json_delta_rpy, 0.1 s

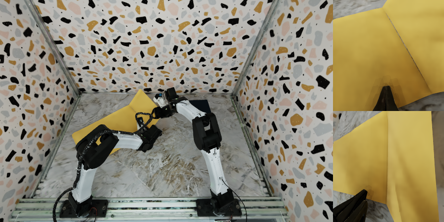R 481 2 76, 16 69 -71, 53 -67 -53, 58. L 400 89 23, 76 32 -56, 35 -94 -7, 0. Camera -145 -44 875, 64 -3 -77, -1 -100 2

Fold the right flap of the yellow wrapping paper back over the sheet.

{"right": {"position": {"x": 0.3, "y": -0.3, "z": -0.3}, "grip": 0.63}, "left": {"position": {"x": -7.9, "y": 7.5, "z": 1.0}, "rotation": {"roll": -0.5, "pitch": -0.2, "yaw": -0.1}}}
